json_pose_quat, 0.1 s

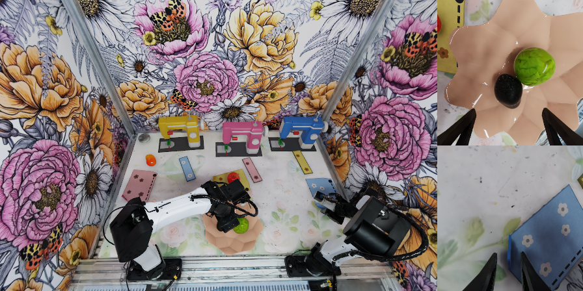R 224 -428 28, 42 23 -88, 80 -55 24, 33. L 167 30 106, 10 -18 -98, -89 -46 -1, 91. Camera -136 68 912, 64 -2 -76, -2 -100 0
{"right": {"position": [0.224, -0.428, 0.028], "rotation": [0.005, 0.845, 0.473, 0.247], "gripper": 0.033}, "left": {"position": [0.167, 0.030, 0.106], "rotation": [0.051, 0.851, -0.516, 0.090], "gripper": 0.091}}

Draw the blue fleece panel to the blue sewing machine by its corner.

{"right": {"position": [0.227, -0.429, 0.022], "rotation": [0.016, 0.848, 0.468, 0.247], "gripper": 0.027}, "left": {"position": [0.205, 0.024, 0.111], "rotation": [0.037, 0.850, -0.516, 0.094], "gripper": 0.094}}
